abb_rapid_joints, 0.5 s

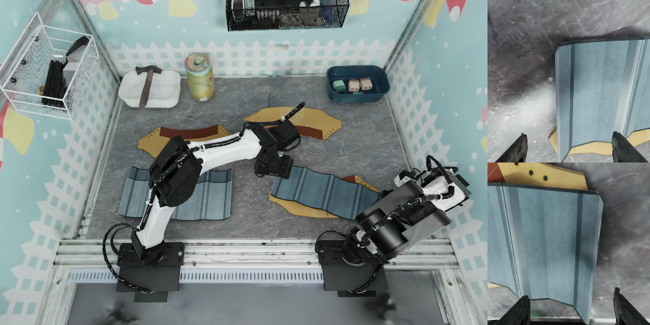R joints -61 72 39 -63 -16 -42, 114 -417 59, 19 21 -96, -33 -91 -26, 66. L joints -57 122 96 -50 6 -37, 245 -92 64, 5 -27 -96, -34 -91 24, 66. Camera -169 4 902, 48 1 -88, -1 -100 -2
T_ROB_R: MoveAbsJ [-60.8,71.7,38.8,-63.0,-16.1,-42.1], vmax, fine, tool0;
T_ROB_R: g_MoveTo 66.3;
T_ROB_L: MoveAbsJ [-56.9,121.6,96.3,-50.0,5.9,-36.6], vmax, fine, tool0;
T_ROB_L: g_MoveTo 66.3;

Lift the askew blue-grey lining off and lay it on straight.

T_ROB_R: MoveAbsJ [-58.1,73.7,33.6,-52.0,-16.8,-38.3], vmax, fine, tool0;
T_ROB_R: g_MoveTo 67.1;
T_ROB_L: MoveAbsJ [-57.7,125.2,94.2,-43.8,5.7,-37.4], vmax, fine, tool0;
T_ROB_L: g_MoveTo 67.2;
